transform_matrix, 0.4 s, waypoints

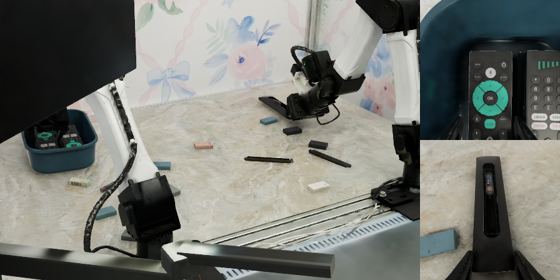R 451 -313 26, 79 -8 -61, -11 -99 0, 43. L 551 347 44, 45 -5 -89, -13 -99 0, 50. Camera -829 658 639, 80 -44 -40, -48 -88 1
right matrix: 0.609 -0.108 0.786 0.451 -0.066 -0.994 -0.085 -0.313 0.790 0.000 -0.613 0.026; gripper: 0.043
left matrix: 0.884 -0.127 0.450 0.551 -0.115 -0.992 -0.054 0.347 0.454 -0.004 -0.891 0.044; gripper: 0.050

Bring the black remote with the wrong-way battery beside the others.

right matrix: 0.502 0.034 0.864 0.427 0.012 -0.999 0.033 -0.279 0.865 -0.007 -0.503 0.099; gripper: 0.032
left matrix: 0.863 -0.127 0.489 0.551 -0.118 -0.992 -0.049 0.348 0.491 -0.015 -0.871 0.082
